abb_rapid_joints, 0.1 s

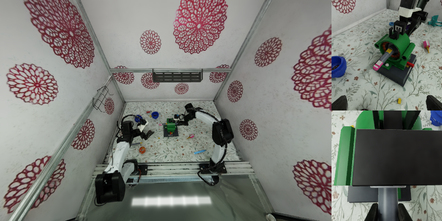R joints 21 110 84 -48 -37 -65, 353 -61 109, 2 63 -77, 100 2 4, 22. L joints 4 56 33 -16 53 32, 262 188 188, 52 -77 -37, -83 -56 0, 93. Camera -137 65 878, 65 -1 -76, -2 -100 0
T_ROB_R: MoveAbsJ [20.7,110.4,83.8,-47.9,-37.0,-65.3], vmax, fine, tool0;
T_ROB_R: g_MoveTo 21.8;
T_ROB_L: MoveAbsJ [4.2,55.5,32.7,-15.7,52.7,32.0], vmax, fine, tool0;
T_ROB_L: g_MoveTo 93.0;

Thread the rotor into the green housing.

T_ROB_R: MoveAbsJ [21.3,111.6,85.1,-47.7,-37.6,-64.7], vmax, fine, tool0;
T_ROB_R: g_MoveTo 0.0;
